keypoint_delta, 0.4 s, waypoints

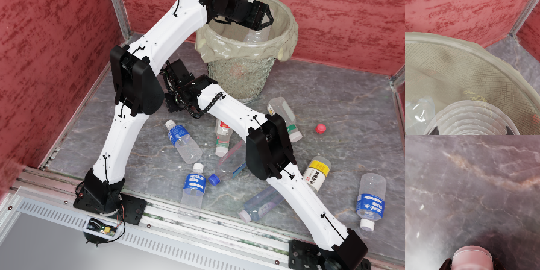R -96 675 547, -35 81 48, 89 12 45, 30. L 175 414 645, 77 50 39, 56 -24 -79, 51. Camera 701, 0 85 52, 100 0 0

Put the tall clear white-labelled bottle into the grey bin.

R504500501483501487517505506 L508528511513500484469513529
